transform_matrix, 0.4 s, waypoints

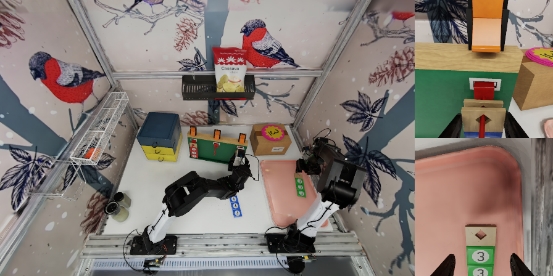R 334 -469 53, 8 -2 -100, -19 -98 0, 60. L 384 -107 155, 97 -19 -13, -19 -98 2, 42. Camera -116 61 899, 64 0 -77, -1 -100 -1
right matrix: 0.978 -0.194 0.080 0.334 -0.193 -0.981 -0.018 -0.469 0.081 0.002 -0.997 0.053; gripper: 0.060
left matrix: 0.132 -0.187 0.974 0.384 -0.008 -0.982 -0.187 -0.107 0.991 0.017 -0.131 0.155; gripper: 0.042

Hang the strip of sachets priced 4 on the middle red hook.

left matrix: 0.126 -0.179 0.976 0.384 -0.004 -0.984 -0.180 -0.106 0.992 0.019 -0.125 0.156; gripper: 0.060
